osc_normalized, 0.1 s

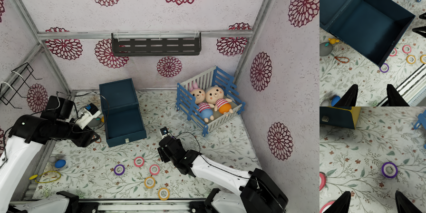R 260 -111 108, 69 22 -69, 38 -92 10, 68. L 226 195 282, 39 -35 -85, -63 -77 3, 44. Camera -139 -80 884, 64 0 -76, -1 -100 -1

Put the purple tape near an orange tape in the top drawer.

[0.097, -0.106, -0.089, -0.052, 0.092, 0.058, -0.62, -0.120, -0.019, -0.034, -0.005, -0.003, -0.045, -0.08]
